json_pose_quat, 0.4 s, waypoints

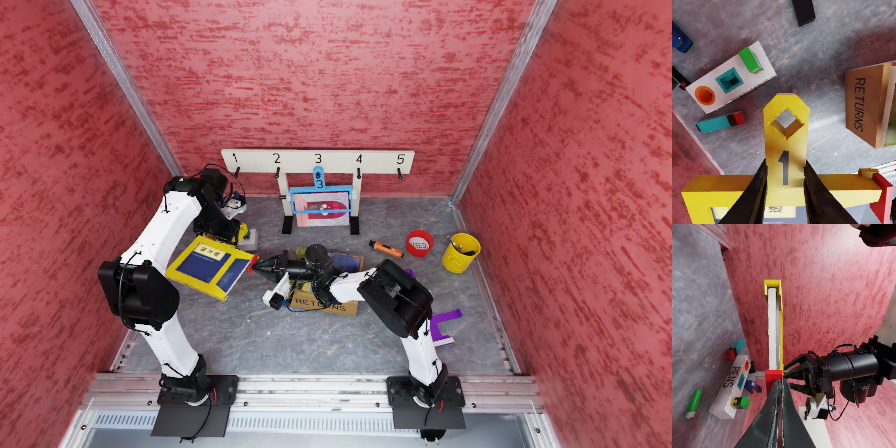R 269 158 203, 3 100 4, 4 -4 100, 0. L 365 256 201, 13 -6 -99, -36 -93 1, 34. Camera -125 -63 881, 63 0 -77, 1 -100 0
{"right": {"position": [0.269, 0.158, 0.203], "rotation": [0.004, -0.028, -0.693, -0.720], "gripper": 0.000}, "left": {"position": [0.365, 0.256, 0.201], "rotation": [0.016, 0.980, -0.185, 0.069], "gripper": 0.034}}

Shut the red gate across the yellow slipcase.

{"right": {"position": [0.259, 0.137, 0.204], "rotation": [0.023, -0.036, -0.709, -0.704]}, "left": {"position": [0.366, 0.256, 0.201], "rotation": [0.015, 0.981, -0.181, 0.068], "gripper": 0.000}}
